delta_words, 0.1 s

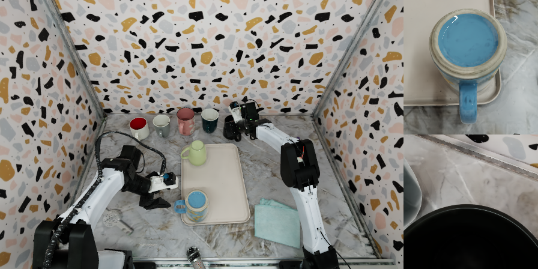R 161 816 737, -30 70 65, 91 0 42, 81. L -108 731 333, 70 72 2, 3 -1 -100, 62. Camera 882, 1 77 64, 100 -1 0

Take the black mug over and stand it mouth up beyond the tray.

R right 1 down 4 near 2 tipaway 0 open 14 L right 10 down 16 tipaway 1 open 1
